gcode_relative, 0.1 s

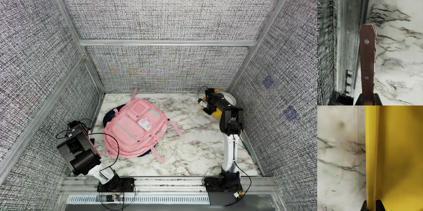R 514 -357 21, 20 -27 -94, 59 -74 33, 8. L 195 529 43, -5 24 -97, 18 -95 -25, 10. Camera -127 65 886, 64 0 -77, 0 -100 0

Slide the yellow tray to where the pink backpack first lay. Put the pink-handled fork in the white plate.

T1 G91 G1 X-4.8 Y3.0 Z1.4 A0.0 B0.0 C0.0 S0.0
T2 G91 G1 X-1.5 Y-0.9 Z11.4 A-0.4 B0.4 C0.0 S0.0
